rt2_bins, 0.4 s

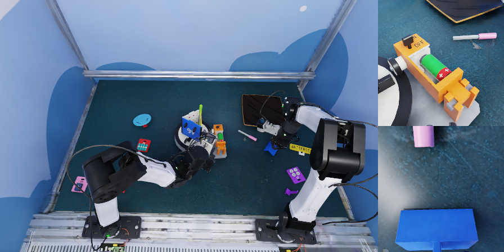R 341 -342 38, 3 2 -100, 80 -60 1, 26. L 289 -51 83, 73 -53 -44, -59 -81 0, 9. Camera -123 27 847, 57 2 -82, 2 -100 0

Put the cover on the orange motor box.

0 128 128 128 128 128 128 187 128 128 128 128 128 128 229
